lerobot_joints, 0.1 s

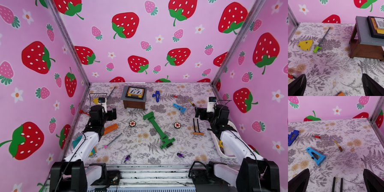R joints -6 65 33 2 -7 0, 362 -324 159, 88 2 -48, -1 -100 -7, 93. L joints 1 65 33 5 2 0, 365 300 161, 87 -3 -50, -2 -100 2, 93. Camera -122 61 885, 64 0 -77, -1 -100 -1
{"right_j1.pos": -6.0, "right_j2.pos": 65.3, "right_j3.pos": 32.6, "right_j4.pos": 2.4, "right_j5.pos": -7.2, "right_j6.pos": -0.1, "right_grip.pos": 100, "left_j1.pos": 0.6, "left_j2.pos": 65.4, "left_j3.pos": 32.8, "left_j4.pos": 4.6, "left_j5.pos": 2.0, "left_j6.pos": -0.2, "left_grip.pos": 100}

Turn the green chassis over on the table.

{"right_j1.pos": -4.0, "right_j2.pos": 68.1, "right_j3.pos": 48.2, "right_j4.pos": -26.8, "right_j5.pos": -4.5, "right_j6.pos": -0.7, "right_grip.pos": 100, "left_j1.pos": 0.2, "left_j2.pos": 67.8, "left_j3.pos": 48.0, "left_j4.pos": -24.2, "left_j5.pos": 1.5, "left_j6.pos": -0.3, "left_grip.pos": 100}
